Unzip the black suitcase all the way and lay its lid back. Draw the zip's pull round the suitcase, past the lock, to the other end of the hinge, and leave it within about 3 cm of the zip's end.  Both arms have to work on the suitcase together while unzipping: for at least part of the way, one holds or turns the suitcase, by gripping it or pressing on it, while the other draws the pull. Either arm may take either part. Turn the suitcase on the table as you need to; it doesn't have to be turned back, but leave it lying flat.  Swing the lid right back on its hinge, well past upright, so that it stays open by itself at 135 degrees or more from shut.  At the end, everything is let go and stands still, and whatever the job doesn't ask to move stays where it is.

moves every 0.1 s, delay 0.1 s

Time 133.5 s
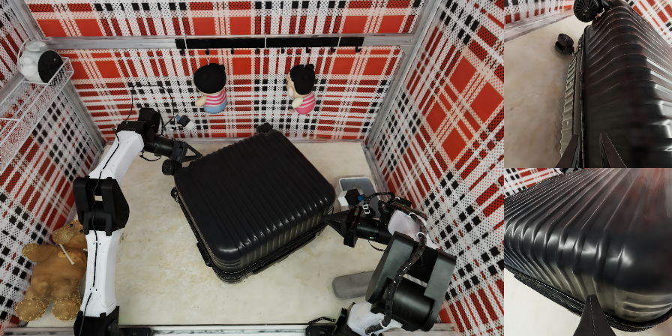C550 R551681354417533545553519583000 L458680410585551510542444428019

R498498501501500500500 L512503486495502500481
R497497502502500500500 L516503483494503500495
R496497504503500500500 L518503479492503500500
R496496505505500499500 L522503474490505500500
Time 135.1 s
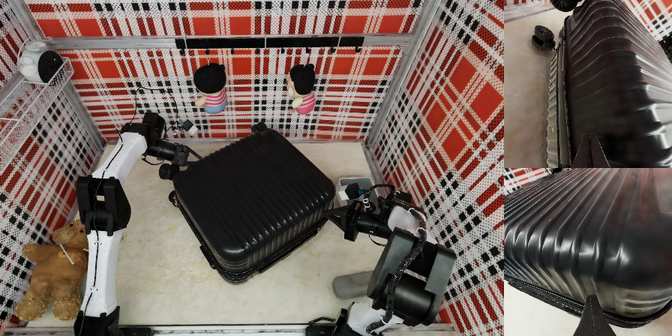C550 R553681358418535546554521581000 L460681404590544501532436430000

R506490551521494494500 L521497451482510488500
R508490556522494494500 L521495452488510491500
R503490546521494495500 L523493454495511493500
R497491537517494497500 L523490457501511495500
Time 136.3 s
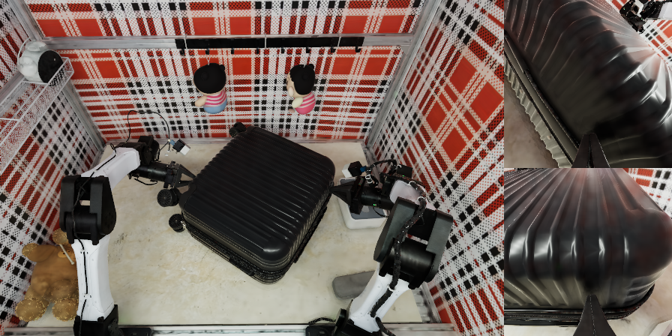C550 R562682383420537547552504585000 L458685386594535494516444419000

R480492530509493503500 L527480470516511495500
R478492529508493504500 L528480470517511495500
R477492528508492504500 L529479470517511495500
R476492527508492504500 L530479470518511496500
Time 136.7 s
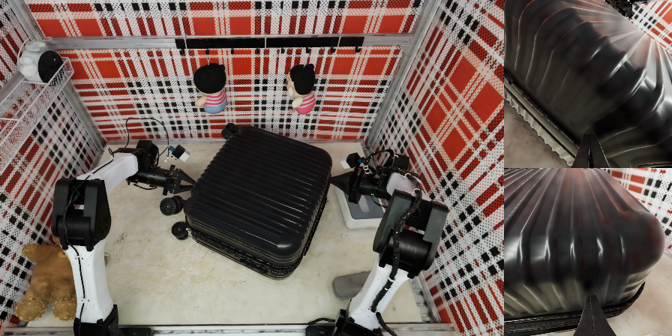C550 R562682391420536548552500586000 L459685381593535496513455412000

R475493526507492504500 L532479471518512496500
R475493524507492504500 L533479471518512495500
R474493524507491504500 L534479472518512495500
R471494524507491504500 L532478472518513495500
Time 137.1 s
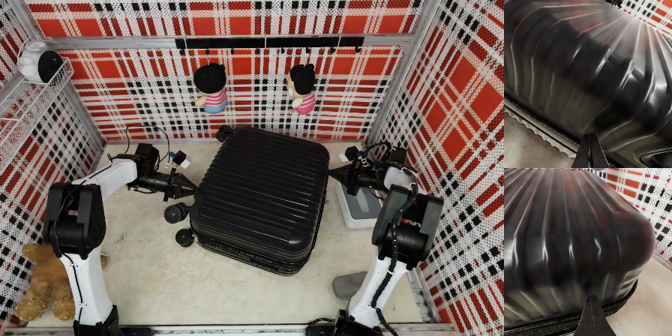C550 R563681398420535549551496586000 L461685377593537497510466406000

R470494523507491504500 L532478472517513495500
R469494521507490504500 L536476470518514494500
R469494521507490503500 L537473469522514495500
R471494514506491504500 L534474474517513494500
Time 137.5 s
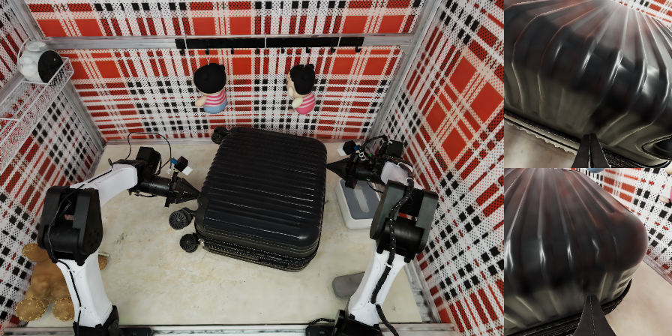C550 R563681405420534549549492587000 L463686372592540497507475403000

R468495512505491504500 L533474478515512493500
R466496510505491504500 L532474480514512492500
R466496511505490504500 L532474480514512492500
R466496508504490505500 L529473482513512492500
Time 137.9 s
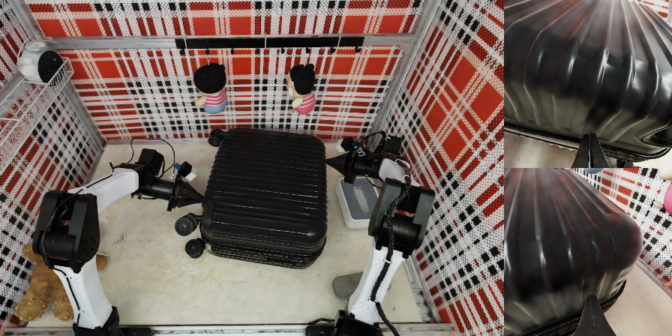C550 R563681409420534550549487586000 L465686370591542496505481402000

R466496506503490505500 L528473482512511492500
R467495504503490505500 L526473483513511492500
R465495505503490505500 L526473482513511492500
R466495506504490505500 L526472482513511492500
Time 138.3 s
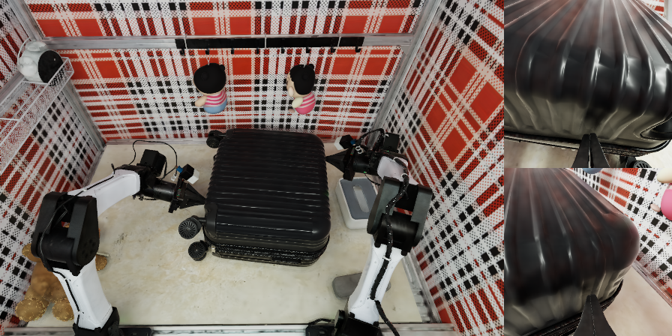C550 R562681411420534550548485587000 L466686368591542495502485401000

R465496505504490505500 L524472483512511492500
R465496503503490505500 L524472485511510492500
R466496501502491506500 L521471487509509491500
R466496499502491506500 L520471487508509491500
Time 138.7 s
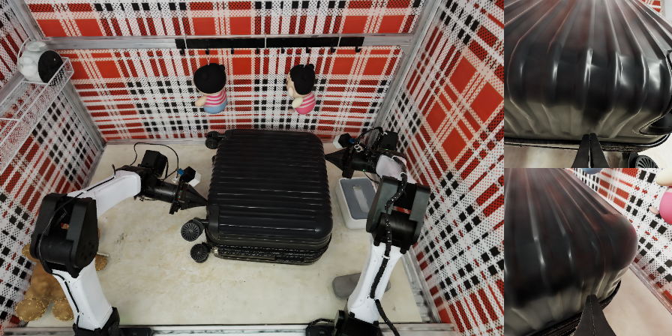C550 R562681413420534550547483587000 L467685367590543495500488401000

R467496499502491506500 L519471488508509491500
R500500500500500500500 L500500500500500500500
L500500500
R498500500
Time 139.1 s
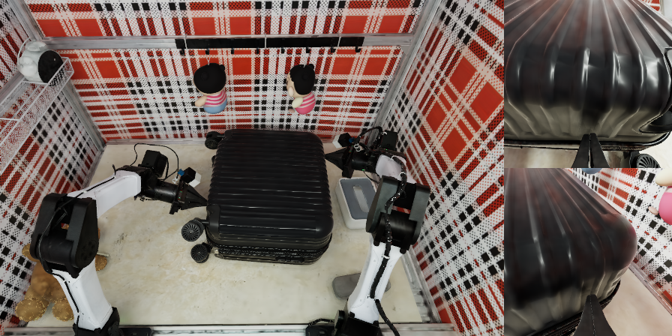C550 R562681413420534550547484586000 L467686366590543494499488401000

R497500500 L502497501
R497500500 L502494504503500499500
R497499500 L502494505503500499500
R497499500 L502494505503500499500
R497500500 L502494504503500499500
R497500500 L502494504504500499500
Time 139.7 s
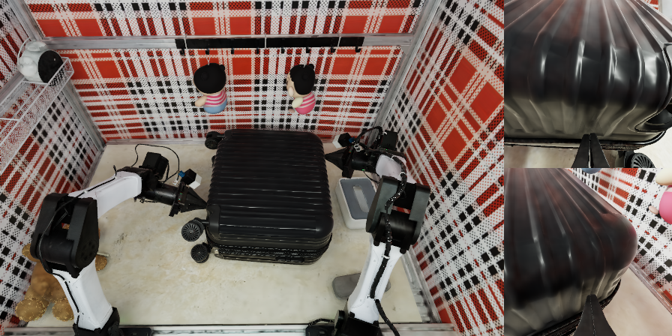C550 R562681413420534550547484587000 L467687365590543493499486401000

R497500500 L502494504504500499500
R497500500 L501494504504501499500
R498500500 L501494504504501499500
R498500500 L501494504504501499500
R498500500 L502494504504501499500
R498500500 L501494504504501499500
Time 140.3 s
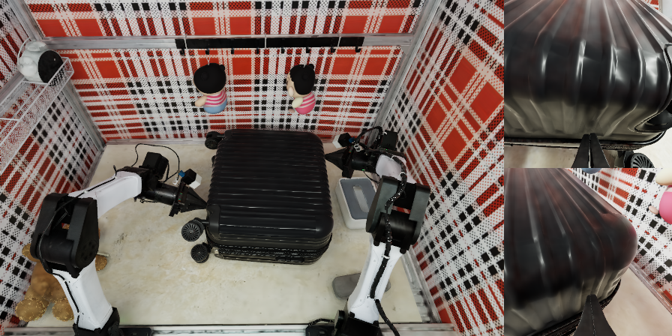C550 R562681413420534550547484587000 L467687365590544493499486401000

R498500500 L501495504504500498500
R498499500 L501495504503500498500
R498499500 L501496503502500498500
R498500500 L501496503503500498500
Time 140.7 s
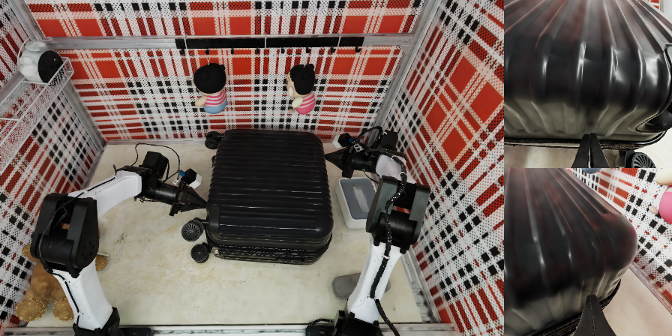C550 R562681413420534550547484587000 L467686366589544493499487401000

R498500500 L501496503502500498500
L501496503502500498500
L501496503502500498500
L501496503502500498500
L501496503502500498500
L488489504503500499500
L474483505503500499500
L470482504
L469486497500494506500
L473492489498489512500
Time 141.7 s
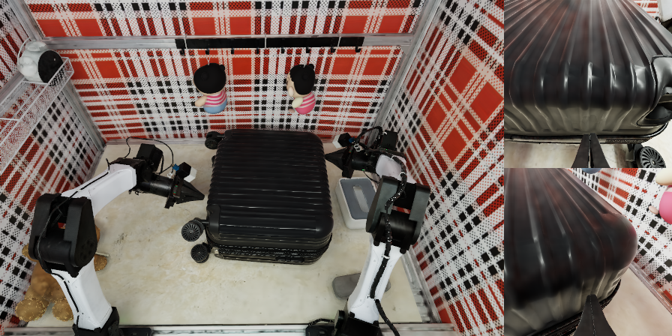C550 R562681413420534550547484587000 L462680370590544497499497400000

L479487485500485517500
L481479488504481519500
L484478492506478519500
L486484493505476518500
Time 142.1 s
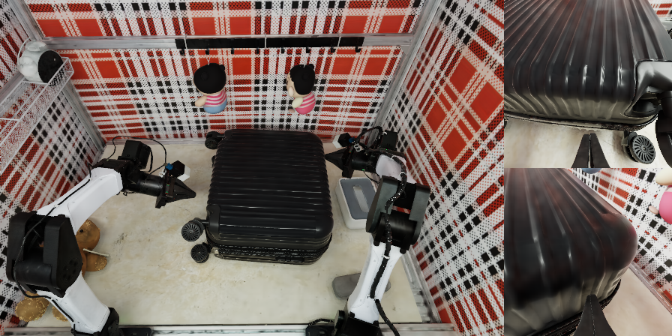C550 R562681413420534550547484587000 L459671367583555512510507401000

L489488494504473514500
L491487495504470510500
L496484494504468504500
L499480494504467499500
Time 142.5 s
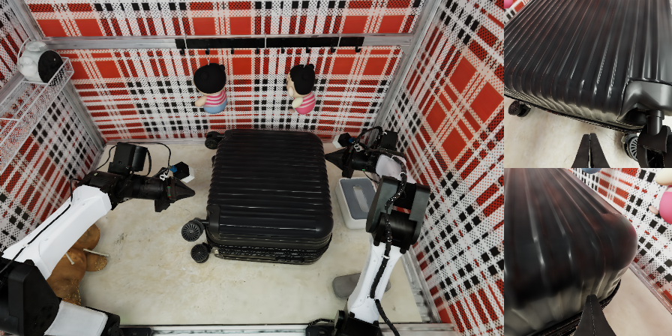C550 R562681413420534550547484587000 L461664362573560533528517406000

L504481494503467493500
L506482494502468488500
L510486493499470484500
L511488492497471480500
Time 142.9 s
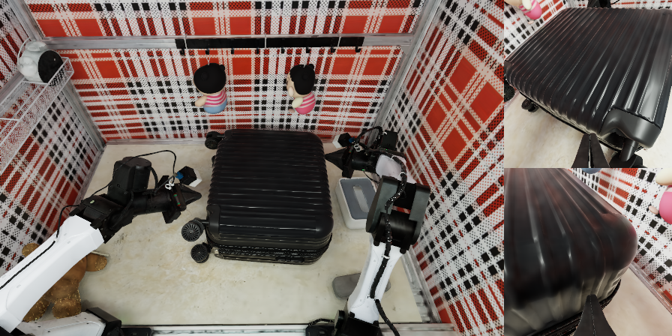C550 R562681413420534550547484587000 L468657354570552549548517414000

L512491491495474477500
L512493491494475475500
L511493491492477474500
L512492490492479473500
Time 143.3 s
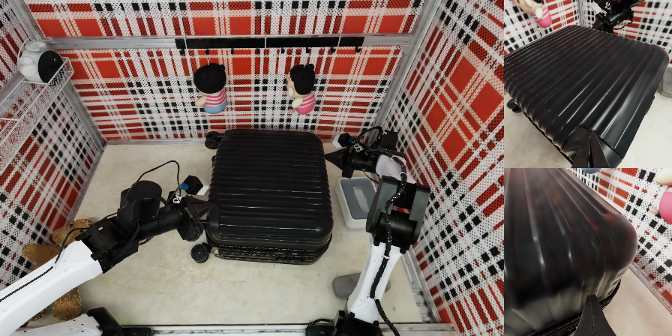C550 R562681413420534550547484587000 L478656346572541555561500420000

L510493490491481473500
L508495489490482472500
L506497490488482472500
L505499490487483473500
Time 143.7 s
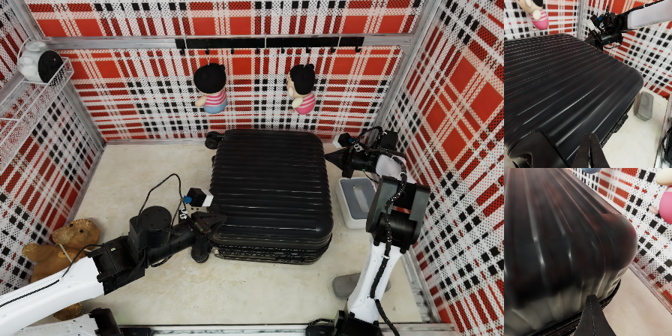C550 R562681413420534550547484587000 L486657336577530557564477426000

L504500491486483473500
L502503492485483473500
L500509493483483474500
L499514495482482476500
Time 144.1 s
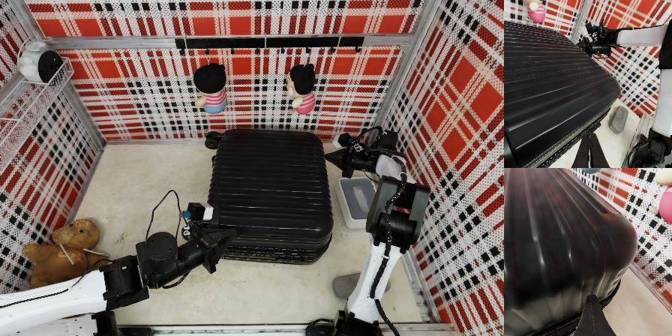C550 R562681413420534550547484587000 L492658328579521557559452435000

L497519498481481477500
L495522500481480478500
L491525504481478479500
L488527507481477479500
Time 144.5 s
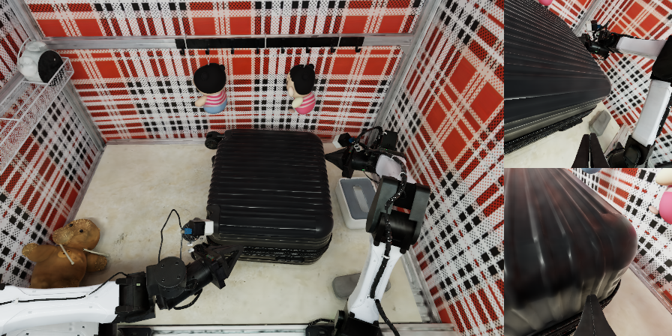C550 R562681413420534550547484587000 L496665322577518561554431451000

L486528510482475479500
L484530512482474480500
L481530514483473480500
L478530515485473480500
